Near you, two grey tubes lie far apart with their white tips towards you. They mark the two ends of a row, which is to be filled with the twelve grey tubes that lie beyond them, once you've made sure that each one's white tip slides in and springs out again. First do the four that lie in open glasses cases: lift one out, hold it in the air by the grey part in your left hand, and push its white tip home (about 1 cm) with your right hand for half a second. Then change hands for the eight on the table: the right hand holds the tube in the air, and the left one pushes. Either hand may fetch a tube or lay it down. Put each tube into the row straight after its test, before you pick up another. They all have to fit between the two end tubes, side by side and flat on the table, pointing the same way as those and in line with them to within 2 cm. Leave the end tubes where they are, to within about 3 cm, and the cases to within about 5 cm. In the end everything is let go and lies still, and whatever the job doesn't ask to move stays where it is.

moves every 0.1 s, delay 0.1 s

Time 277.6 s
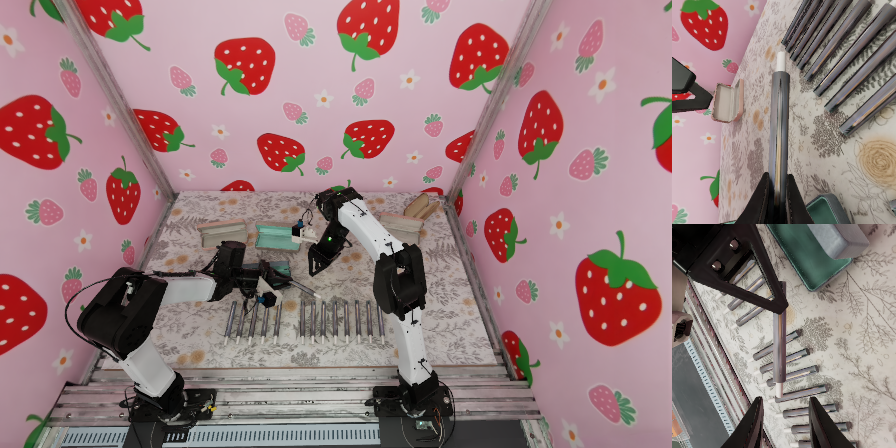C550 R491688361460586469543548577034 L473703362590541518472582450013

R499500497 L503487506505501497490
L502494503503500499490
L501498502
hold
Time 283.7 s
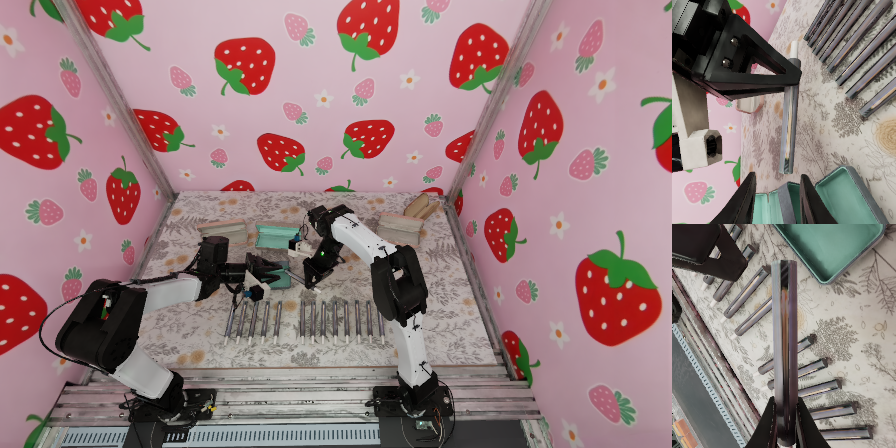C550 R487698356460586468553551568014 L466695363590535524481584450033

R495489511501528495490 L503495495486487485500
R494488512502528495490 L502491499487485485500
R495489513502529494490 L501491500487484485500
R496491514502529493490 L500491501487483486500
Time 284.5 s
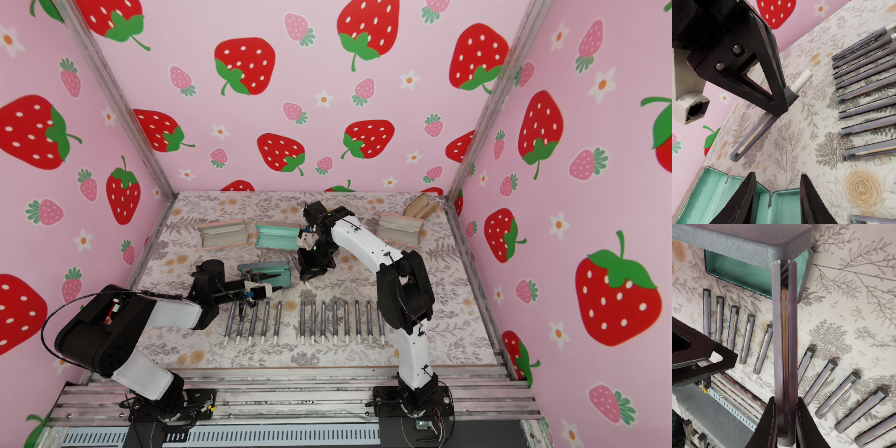C550 R483694360457589485584546528014 L467697358589523539517563424033

R497497519504530493490 L497493503487481485500
R497497519504531493490 L496493503487481486500
R496497520505531493490 L496494503487481486500
R497498520505531493490 L495493502487480486500
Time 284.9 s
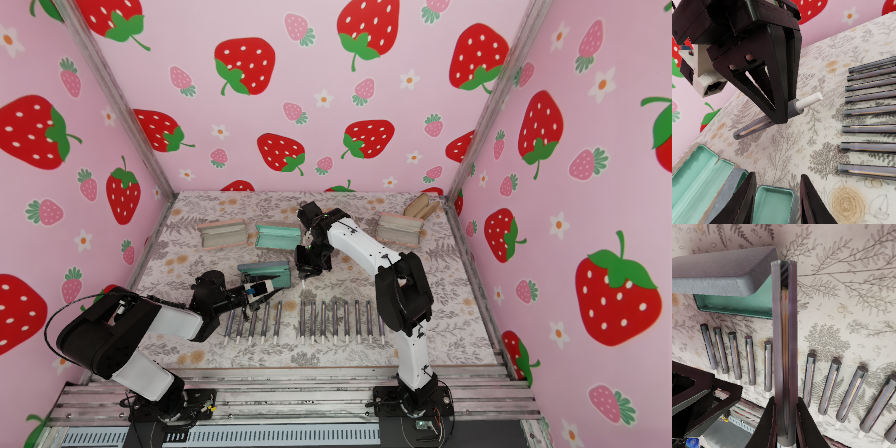C550 R481695363462592494592538500014 L467697357584520551538546419033

R497499521505531494490 L495494502487480485500
R497500522505531494490 L494495503487480485500
R496502523505531494490 L495496504487479485500
R496504524505532493490 L495496505487479486500
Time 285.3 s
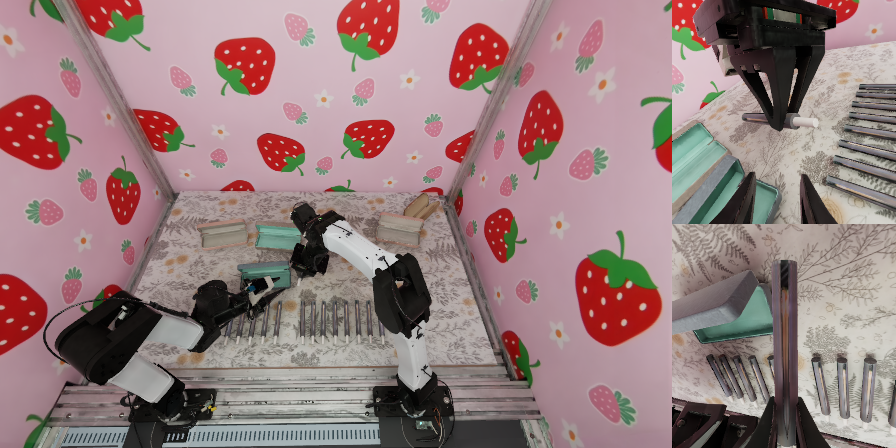C550 R481696364466594501592533478014 L468697356579519559553530420033

R496507524505532493490 L495495507487479486500
R497511523504532492490 L493496509487479486500
R499509520504527493490 L494500511489482489500
R500507518505522494490 L496503512491486492500
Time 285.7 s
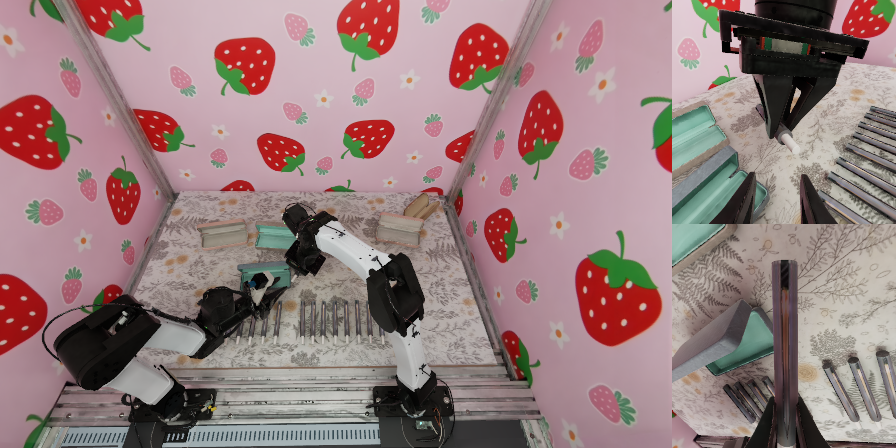C550 R479697367473596508584528454014 L469695356571518568567512427033

R502505516505517494490 L498503513494489495500
R502504515505515494490 L500503514496491496500
R501505514505514495490 L502506512496492498500
R502505512504512495490 L502507510496494499500
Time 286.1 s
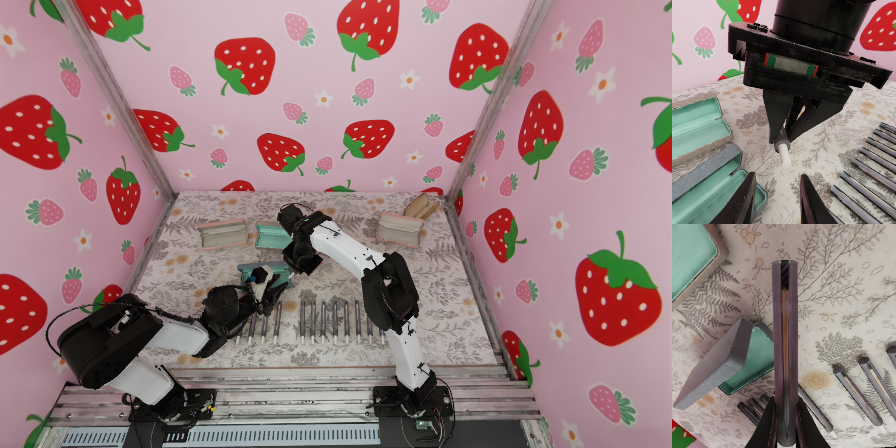C550 R478698370477597512577526442014 L469695359566518573574503433033

R503505511504509495490 L500505507498495499500
R503504511504506496490 L499505506499496500500
R503503510505504496490 L498506504499497501500
R503503509505503496490 L499504503
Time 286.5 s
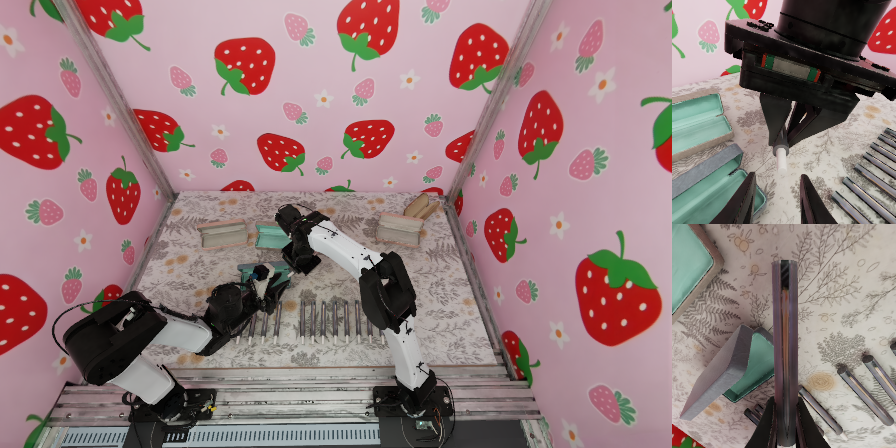C550 R477698370479597513573524437014 L470695360564519575576500435033

R503503510505503496490 L499504503
R502503509504502497490 L499503503
R501502507503501498490 L499503503
R501500504 L500500502
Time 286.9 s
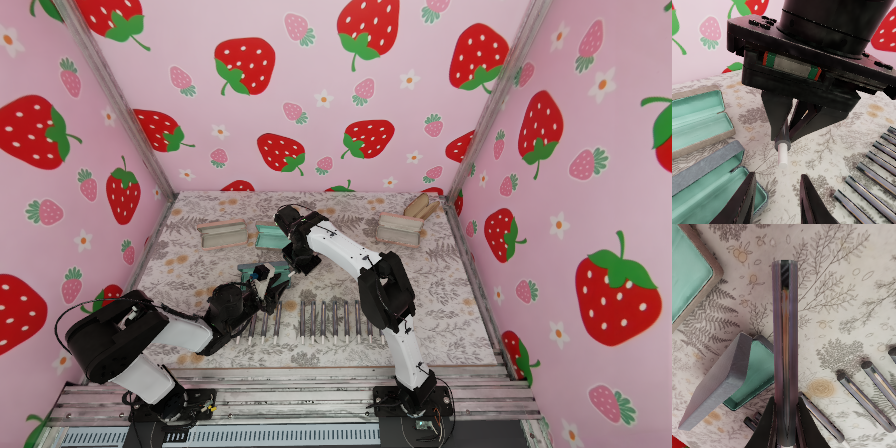C550 R478699371483597515573523436014 L469697361563520575577499436033

R500499502
R499498501
R499498501
R499499500
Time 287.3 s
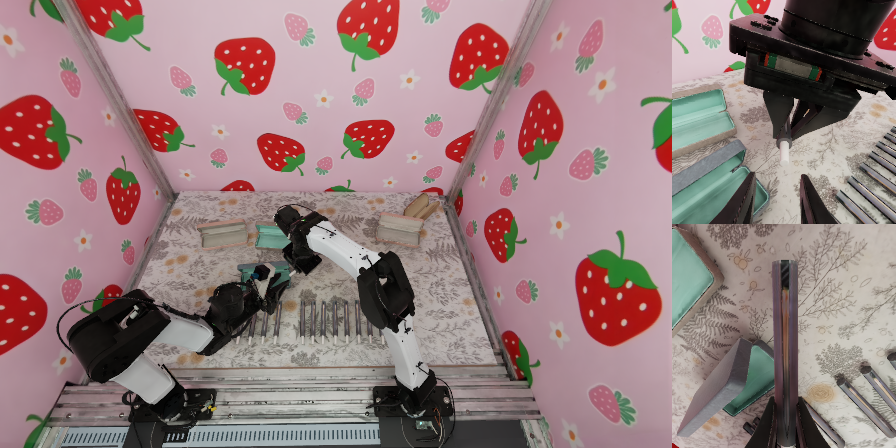C550 R479700372484597517573523436014 L469697361562520576578500437033

hold
hold
hold
hold
hold
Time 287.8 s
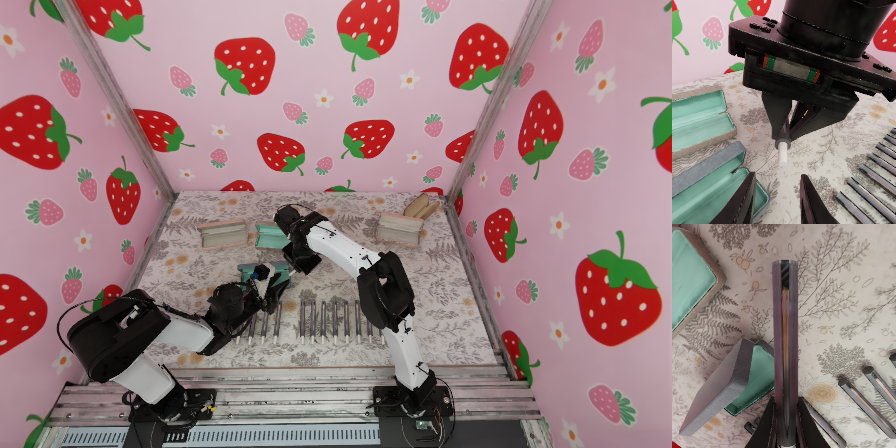C550 R479700372483597517573524436014 L469696361562520576578500437033

hold
L501502501500500500473
L503503501500500500473
L504503502499500501488
L504502503
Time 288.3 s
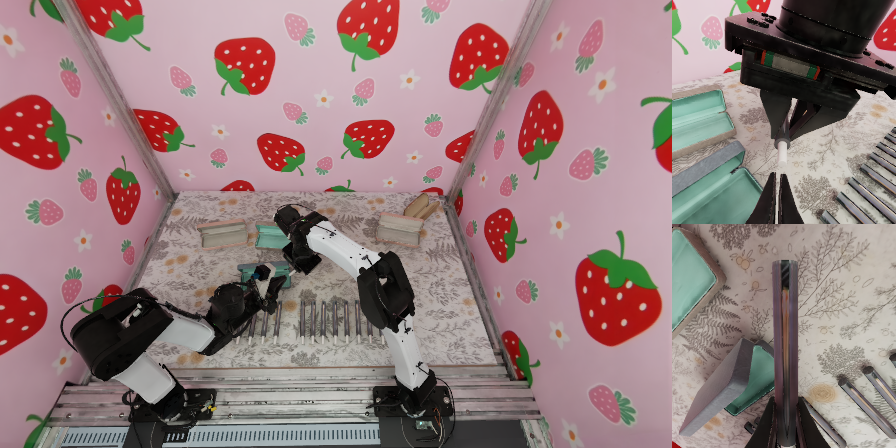C550 R479700372483597517573524436014 L470697361562520576577500437003

L504501505
L504505506
L504507506
L505506507
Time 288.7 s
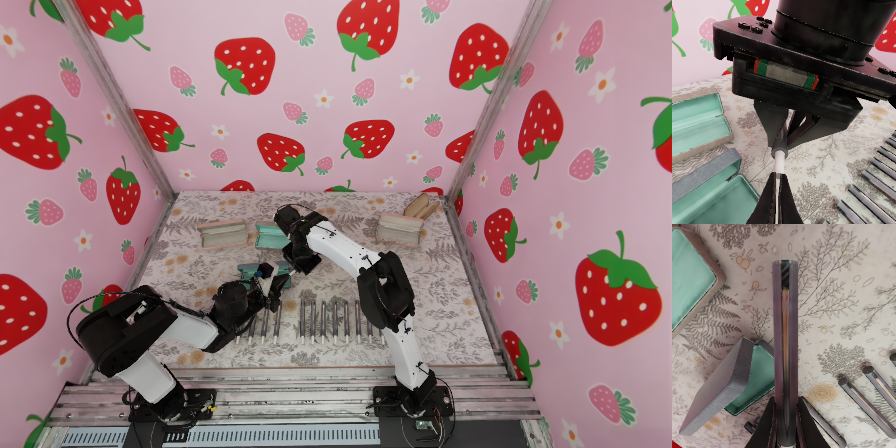C550 R479700372483597517573524436014 L472697363562519576577500437003

L507505509
L508505511
R499499498 L509505512
R498500497 L508505511
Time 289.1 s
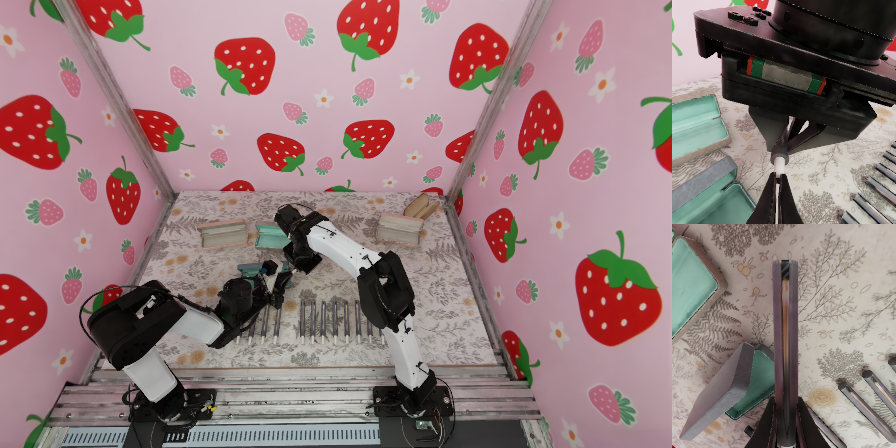C550 R480699374485597519572524435014 L474698366562520576577500437003

R496500494 L506505509
R494500493498498502490 L506506508
R493500492498498502490 L506506508
R491499492498498503490 L506505509
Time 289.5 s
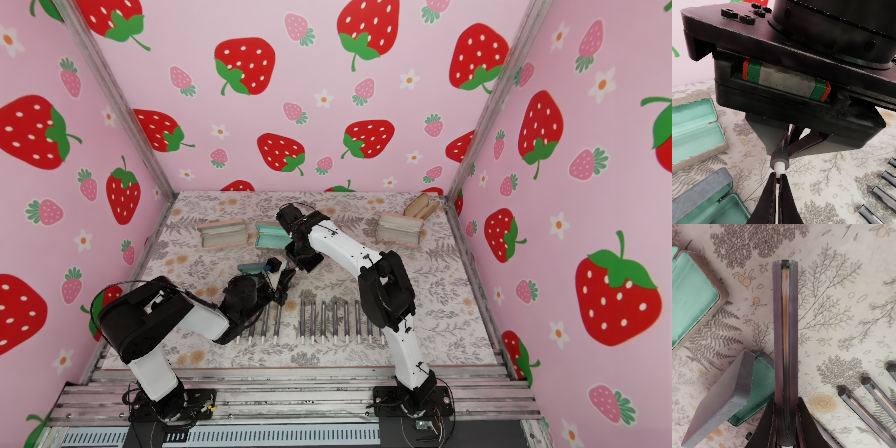C550 R481700375486597520572524435014 L476698368562519576577500437003

R490498491497497503490 L506505508
R488498489497497504490 L505505506
R487498487496496504490 L503505505
R486498486496496504490 L502505504
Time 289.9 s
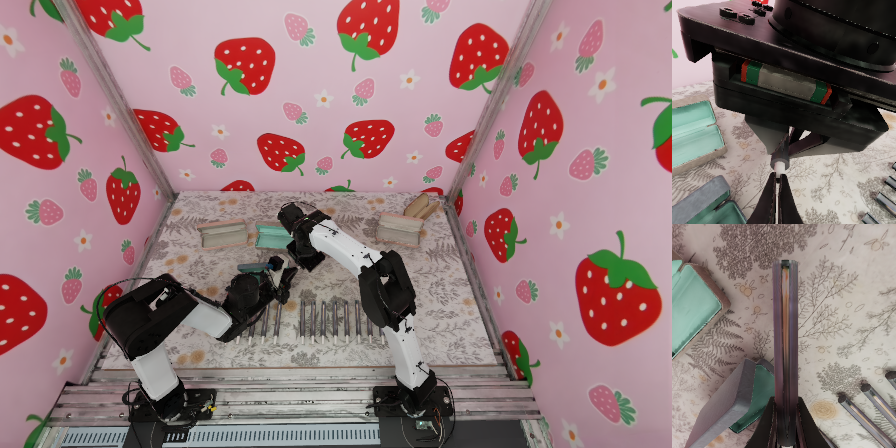C550 R482700376488597522571524434014 L477699370562519576577500437003

R486498486496496504490 L502505503
R486498486496496504490 L502505503
R486498486496496504490 L502505503
R486498486496496504490 L502505504
R486498486496496504490 L502505504
R486498486496496504490 L502505503
R486498486496496504490 L502505503
R486498486496496505490 L502505503
R486498486496496505490 L502505503
R486498486496496504490 L502504503
R486498486496496504490 L502504503
R486498486496496505490 L502504503
R486498486496496504490 L493501492
R486498486496496504490 L484498480
R486498486496496504490 L475496470
R491497491497498503490 L468494468
R499497499 L466494471
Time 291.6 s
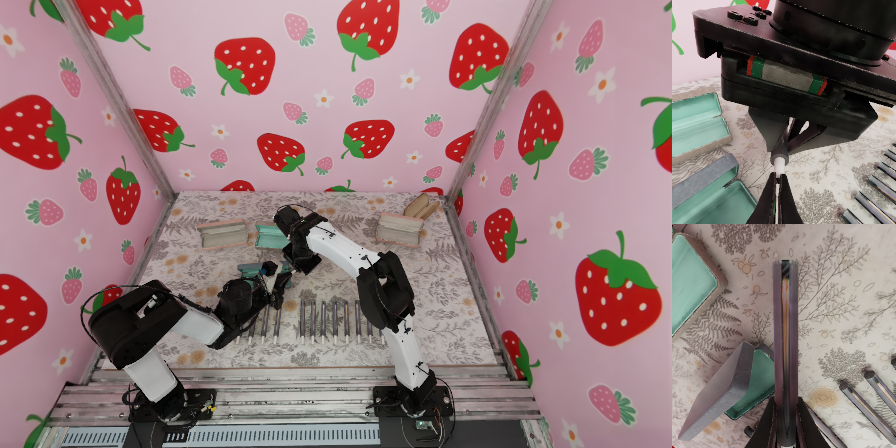C550 R478700372483597518573524436014 L472698364562520576578500437003

R506497507 L470494478500501500500
R512497514504504497490 L465499485
R513497517506504496490 L461505488
R512497516506504496490 L463509489497503501500
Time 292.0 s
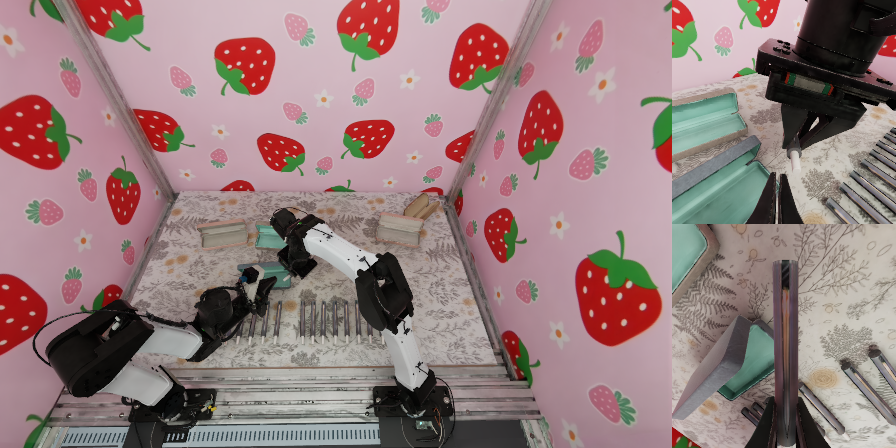C550 R475700368479597512574524437014 L461694359560517578579501439003

R511497514505503496490 L480508489497504501500
R508498510504502497490 L496509489497506501500
R503501491503494495490 L502508490497505501500
R498505472503486493490 L502508491497504501500
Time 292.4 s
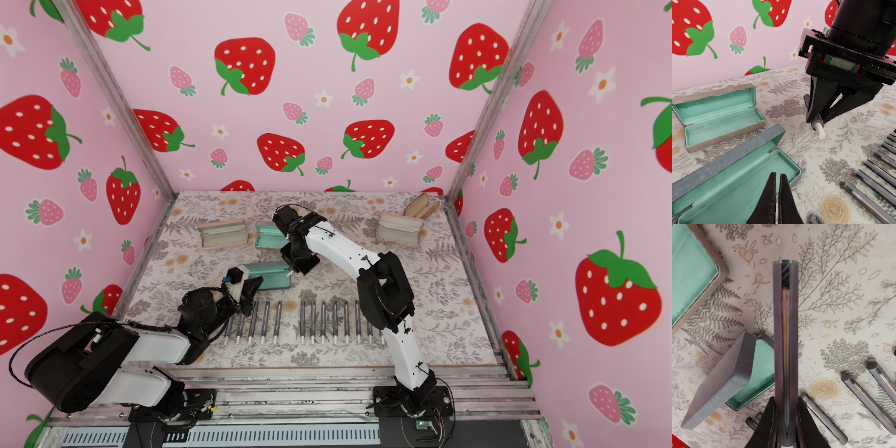C550 R477699372482597517573524436014 L454694358560517578579500439003

R496507458503480491490 L501508492497503501500
R492507450502476490490 L500508492497503501500
R491507451503474490490 L499506494498502501500
R494508453503475490490 L500504496
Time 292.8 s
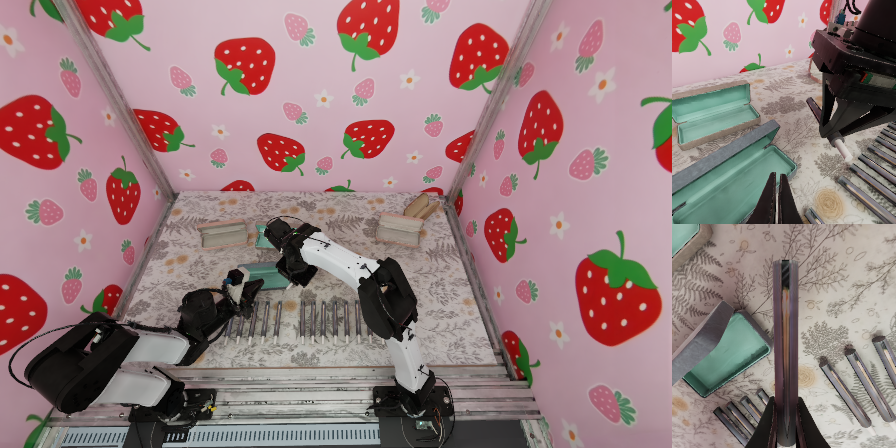C550 R476700360488598517584519450014 L454695357562518576578500437003

R497510453503475489490 L500501498
R496509454503475489490
R496511455503475489490
R498514455503475488490
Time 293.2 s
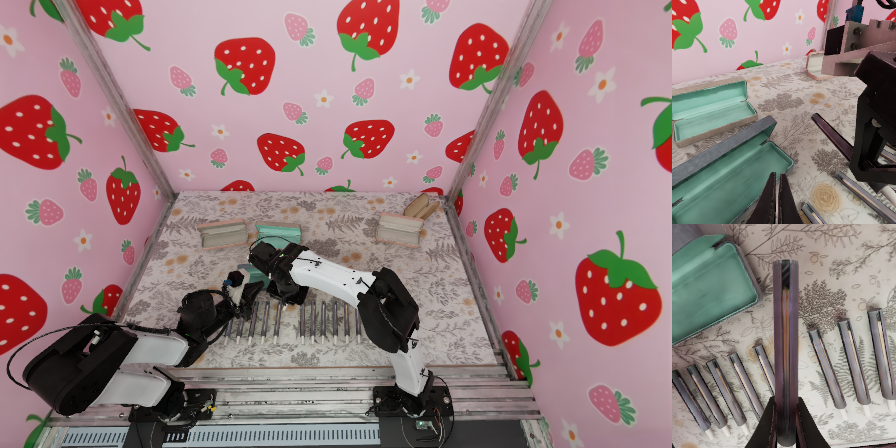C550 R473702346492598518595512472014 L454696356563519576577500436003

R500524459502476488490
R501529466502478489490
R502526478502484492490
R502527489501489495490
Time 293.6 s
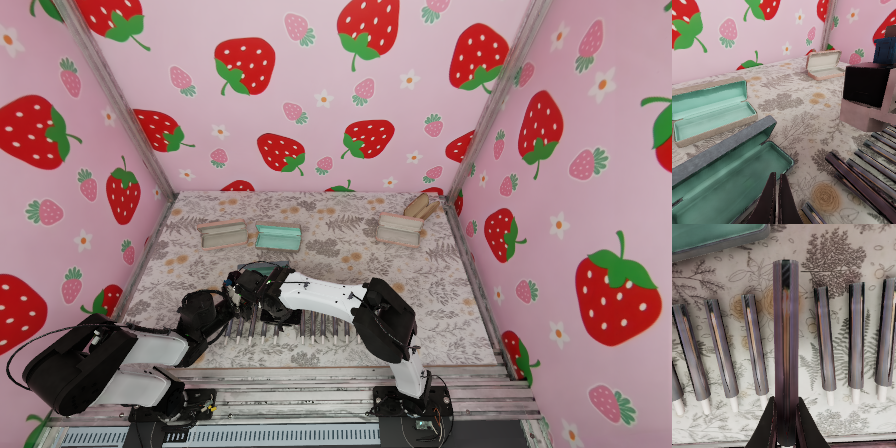C550 R472707334498598519600503494014 L454696356563519576577500436003

R501527496501494497490
R502529497500496497490
R502529497500496497490
R502529496499497497490
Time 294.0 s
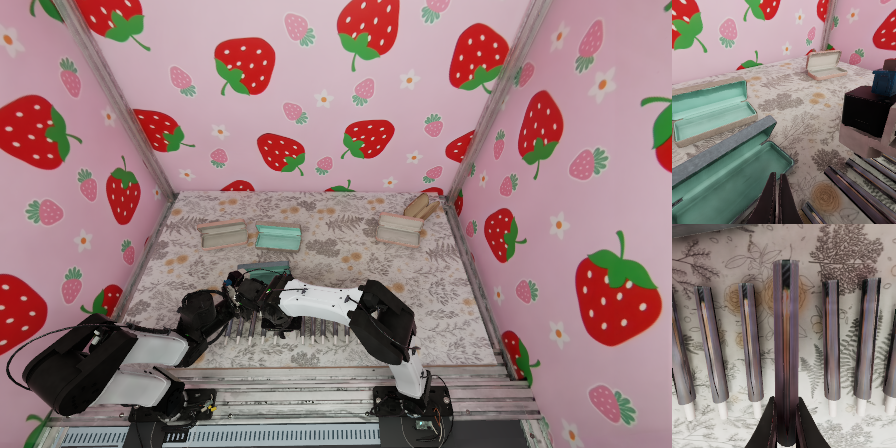C550 R471711333497598521600503499014 L454696356563519576577500436003

R503529496499497496490
R504528496498497496490
R504528495498497495490
R505528495498497495490
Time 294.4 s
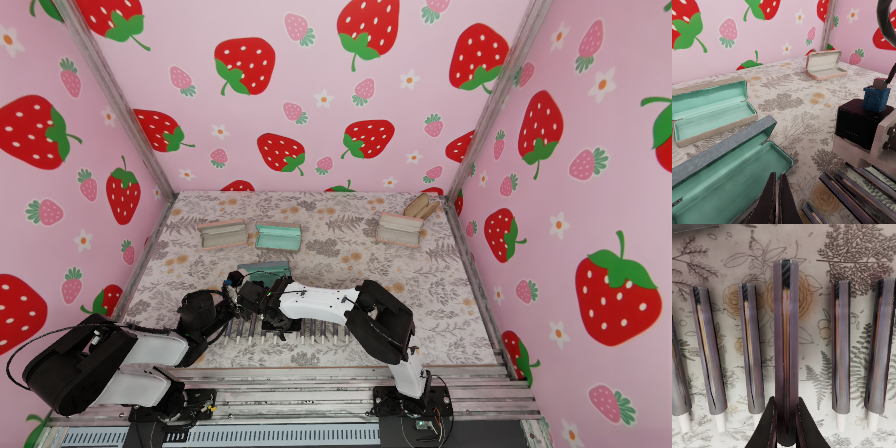C550 R471714333496598522600504499014 L454696356563519576577500436003

R505528494498497495490
R507525494498497495490
R506521494498497495490
R506519494498497495490
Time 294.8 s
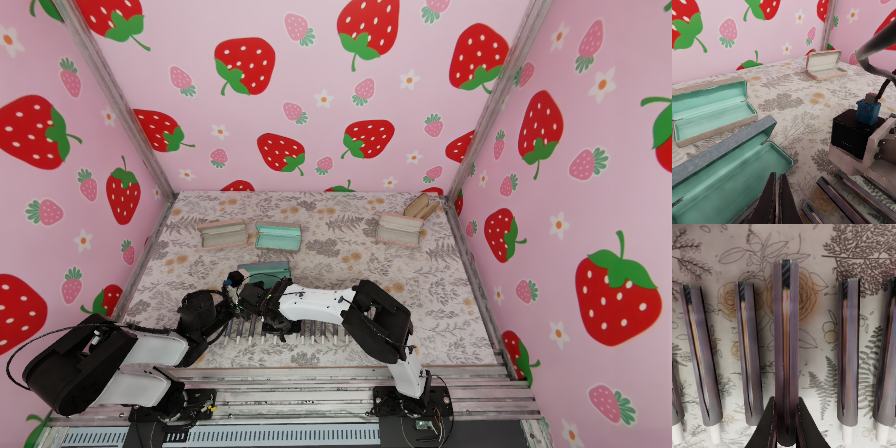C550 R471717333496598522600504499014 L454696356563519576577500436003

R506518494498497495490
R507518493498497495490
R507518493498497495490
R507516494498498495490
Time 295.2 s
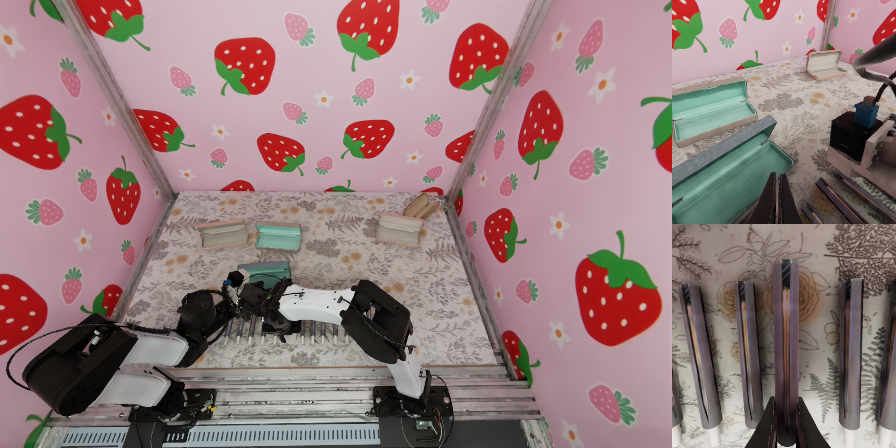C550 R471718333497598522600503500014 L454696356563519576577500436003

R504510496499498497490
R500503497
R499500498
hold
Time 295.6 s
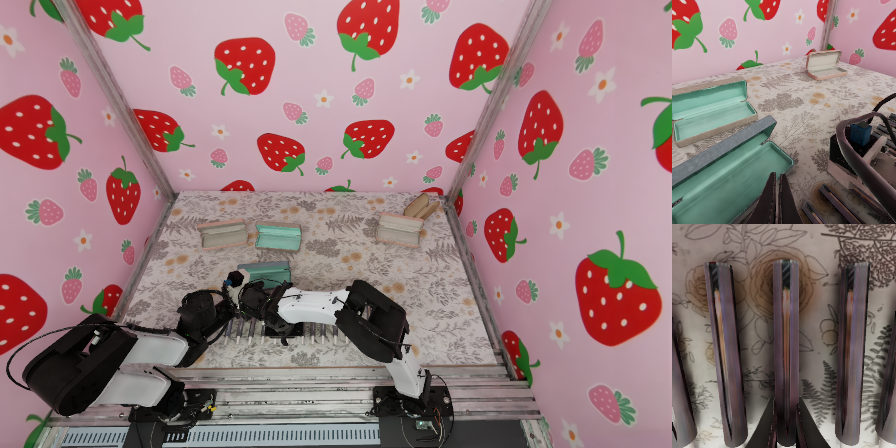C550 R472722332500598520600500501014 L454696356563519576577500436003

hold
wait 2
R501499500500501500516
R501499500500501500516
R501499500500501500513
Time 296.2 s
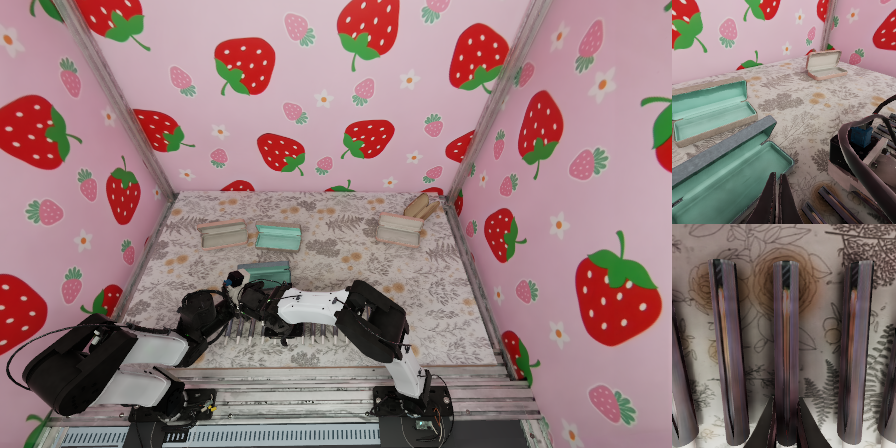C550 R472722332500598520600500502022 L454696356563519576577500436003

hold
hold
hold
R501484499501501503500 L494500503500498500525
R501469497502502506500 L489500506500496500525
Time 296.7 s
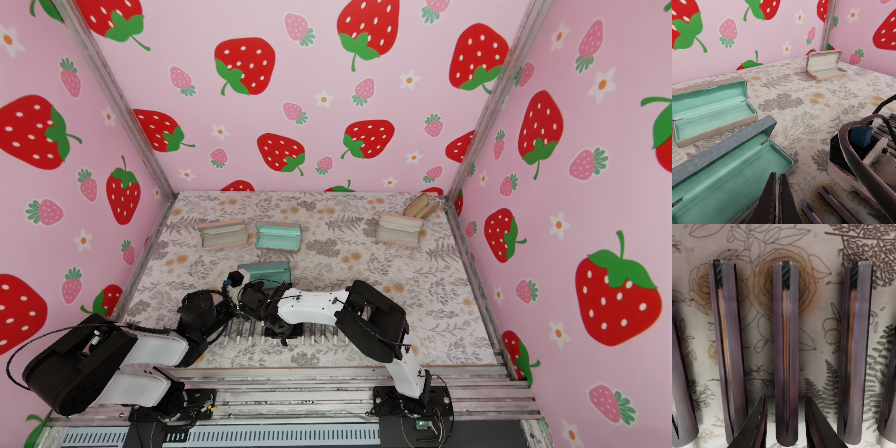C550 R472722332500598520600500502028 L454696356562519576577500436015

R501455496503502509500 L484499509500494500513
R510450501503507508500 L482499510500494500500
R521456507501511504500 L482499510500494500500
R531466510500515500500 L483501509499494500500
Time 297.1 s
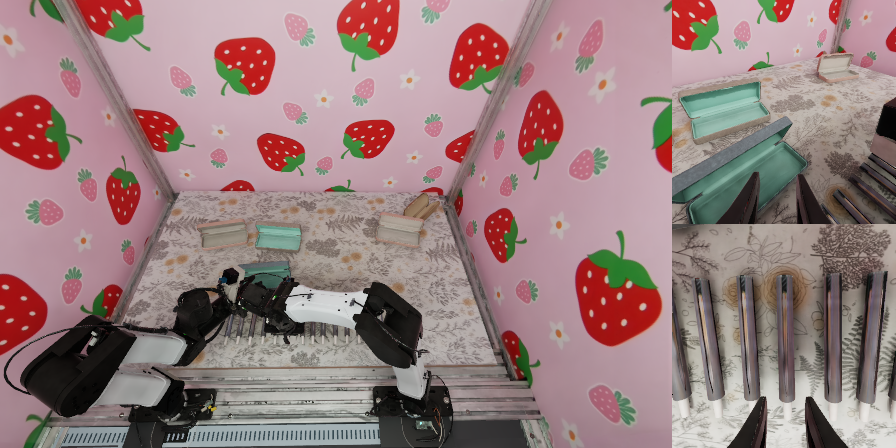C550 R473711331493597523600507499028 L449695359558518580581500441028

R538476515499517499500 L484501508499495500500
R542480518499517499500 L484501508499495500500
R545483519499517500500 L484501508499495500500
R546488519499517499500 L485501508499495500500
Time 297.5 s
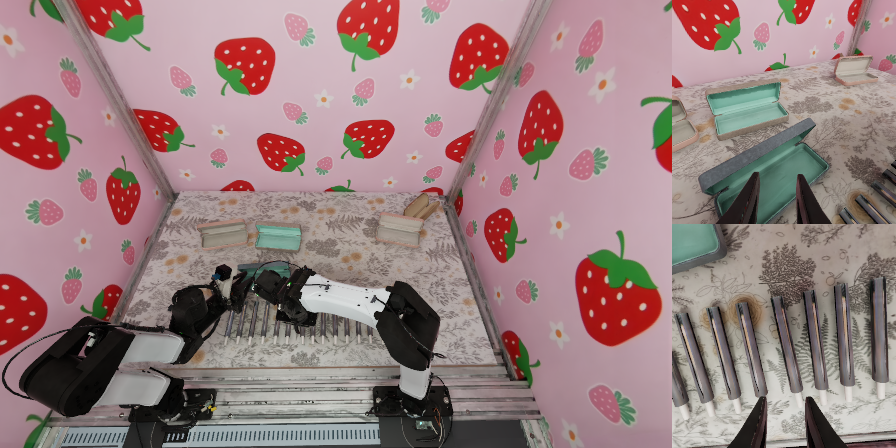C550 R484704336498597523599506484028 L443695362551518584585500448028

R545490518499516499500 L485501508499495500500
R544490518499516500500 L485501508499495500500
R544490518500516500500 L484500509499495500500
R544489518500516500500 L484500510499495500500
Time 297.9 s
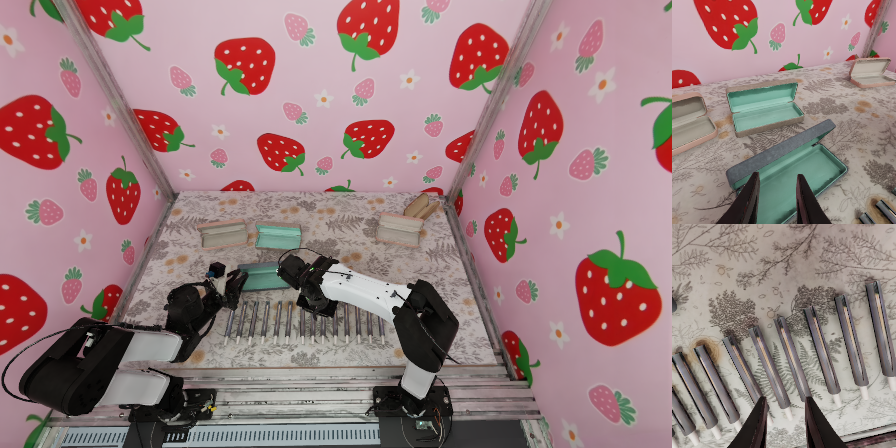C550 R498702342503598521594504467028 L438695364546518587589500454028

R543490517500515500500 L484500510499495500500
R543491517499515500500 L486499511499496500500
R543491517499515500500 L486499512499496500500
R543491517499514500500 L486499513499496500500
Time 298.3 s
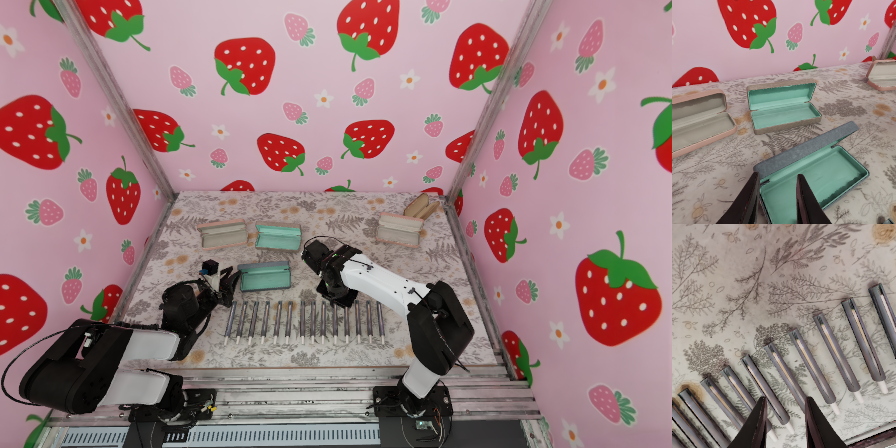C550 R512700349508598520587503451028 L432695367539518590592500460028

R543491516499514500500 L486500512499496500500
R542491515499513499500 L486501512498496500500
R542491515499512499500 L486501512498495500500
R541490516499512500500 L486501513498495500500
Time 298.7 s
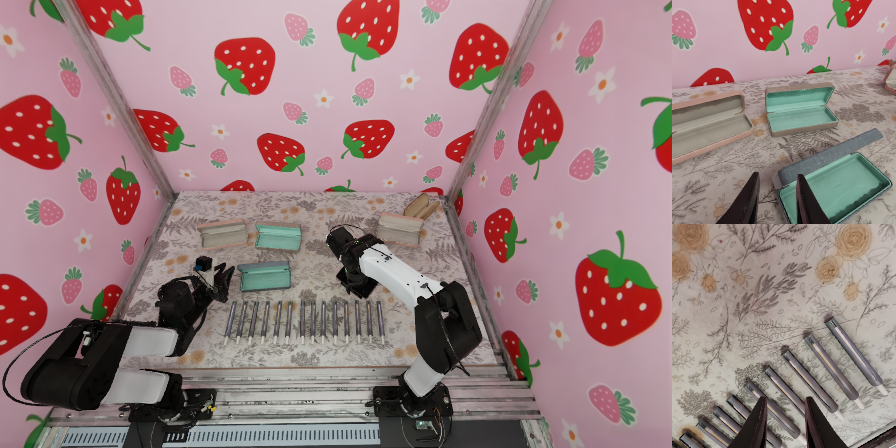C550 R526699355512598517577502436028 L427694370533518593594500466028

R541488518500512500500 L485502513498495500500
R537487519501511500500 L484503512498495500500
R525488515501507500500 L488503510498496500500
R521491513500506500500 L490502509499497500500
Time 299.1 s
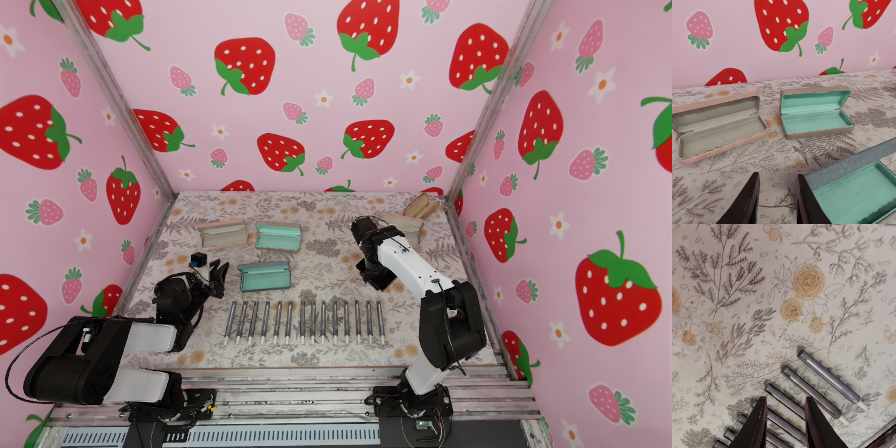C550 R540697360515598514565501424028 L422694373528518594596500472028

R519493511500505500500 L492501509499497500500
R520494512499505500500 L491501509499497500500
R517495511499505500500 L492499509
R513495510500503500500 L493499508500497500500
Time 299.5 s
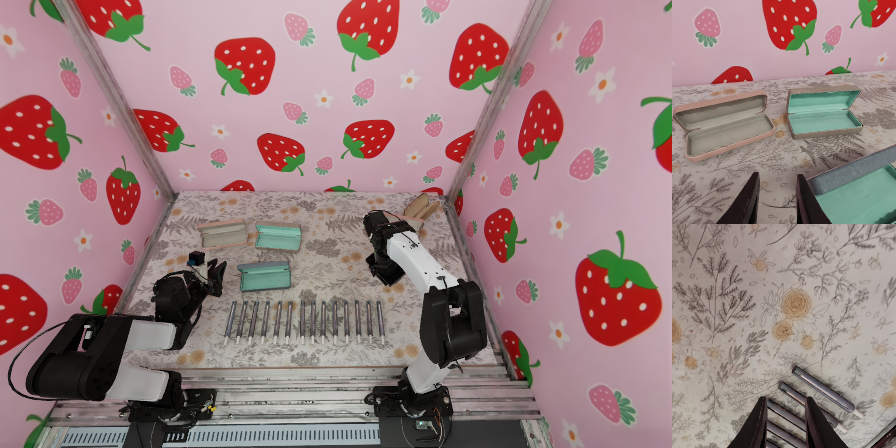C550 R545696362516598513560500420028 L420695374526519595597500474028

R511495508500503500500 L494500507
R510495507 L495500507
R510495508500502500500 L495499507500498500500
R510495509500502500500 L495498507
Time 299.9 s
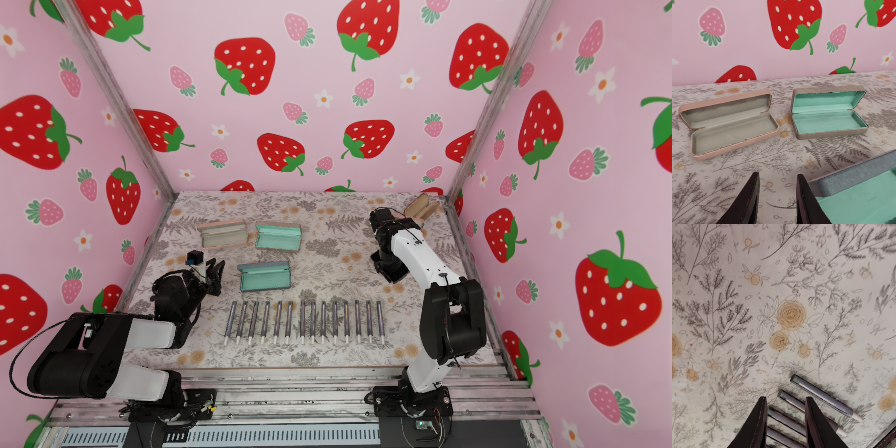C550 R548696364517598512557500418028 L418695374524519595597500475028

R510496508500502500500 L495497507
R507496507 L495498507
R505496505 L496498507
R502496505 L498499506
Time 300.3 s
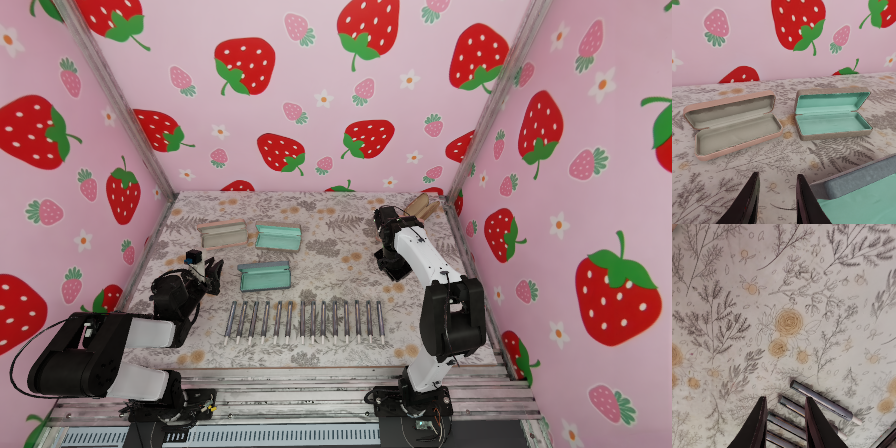C550 R551696365517598511555500417028 L417695375523519595597500476028

R502496505 L498499506
R502496505 L498499505
R502496505 L498499505
R502497504 L499498504
R501499502 L499499503
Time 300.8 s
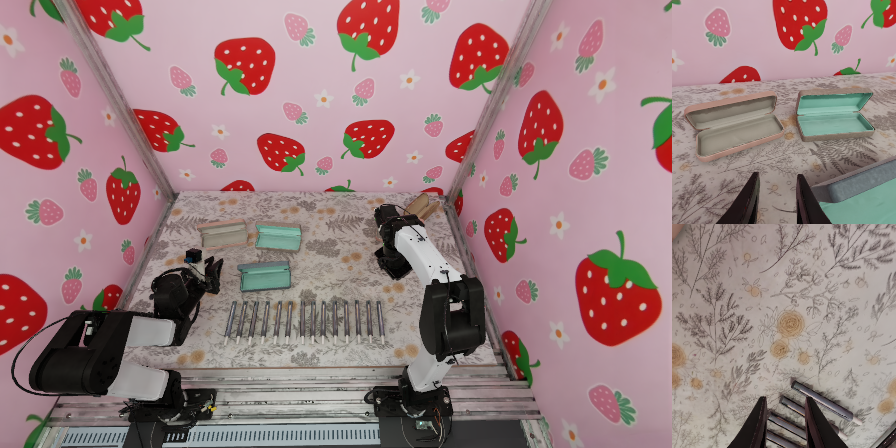C550 R551695366517598512556500417028 L417695376523519595597500477028

hold
hold
hold
hold
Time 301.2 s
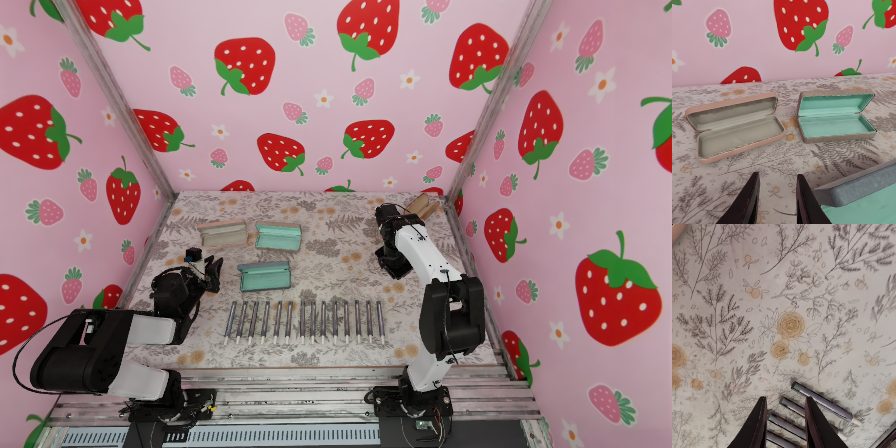C550 R551695366517598511556500417028 L417695376522519596597500477028

hold
hold
hold
hold
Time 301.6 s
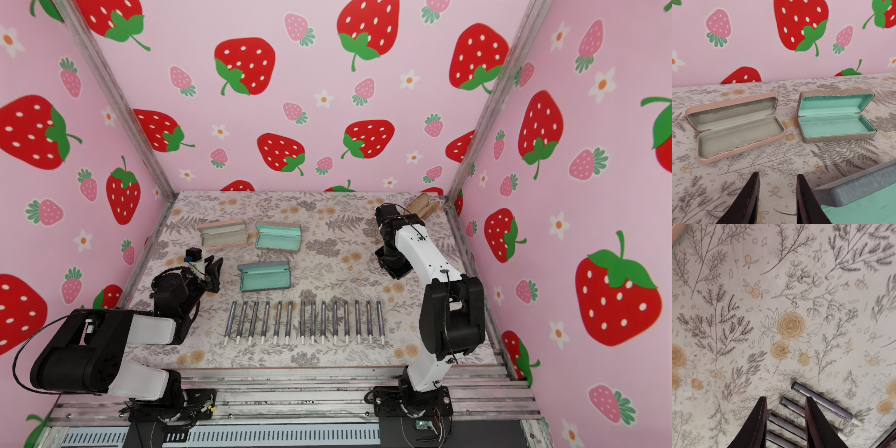C550 R551695366517598511556500417028 L417695376522519596597500477028

hold
hold
hold
hold
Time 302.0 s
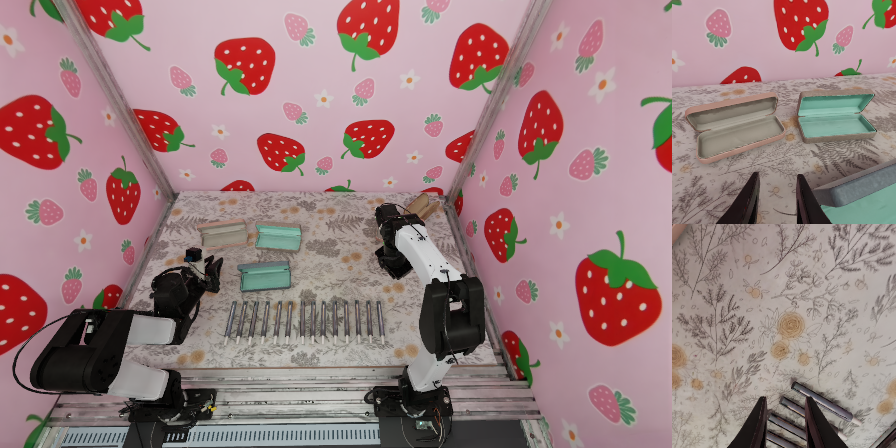C550 R551695366517598511556500417028 L417695376522519596597500477028

hold
hold
hold
hold
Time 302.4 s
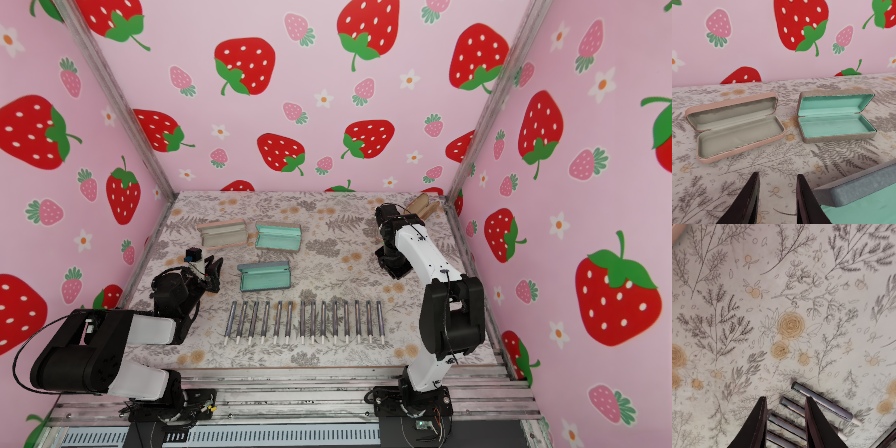C550 R551695366517598511556500417028 L417695376522519596597500477028

done
